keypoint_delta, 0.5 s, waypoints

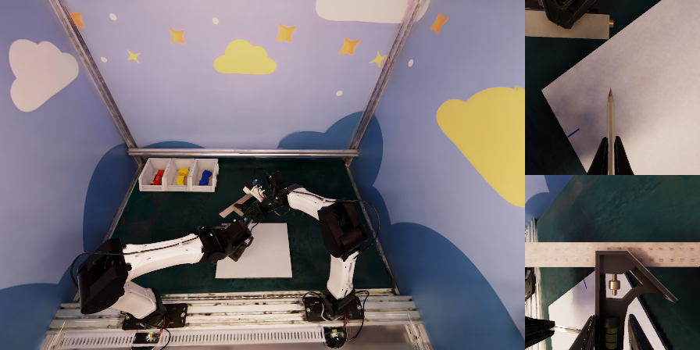R -37 785 491, -78 63 -2, 39 51 77, 28. L -80 803 371, 18 84 51, 83 15 -54, 7. Camera 891, 2 74 67, 100 -3 0

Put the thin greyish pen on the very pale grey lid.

R510466490481463542458439497 L543516491483476543491480526
